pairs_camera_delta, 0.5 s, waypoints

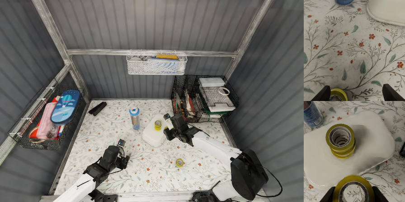R 104 194 829, -34 12 93, 85 -39 35, 47. L -176 331 773, 22 6 97, 93 27 -23, 71. Camera 871, 2 -67 -74

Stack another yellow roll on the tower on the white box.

R: position x=-26 y=-25 z=-4 rotation rx=+0.3 ry=-2.1 rz=-1.4 grip=-45 | L: position x=-39 y=+31 z=-12 rotation rx=-0.4 ry=-3.6 rz=-3.2 grip=+1
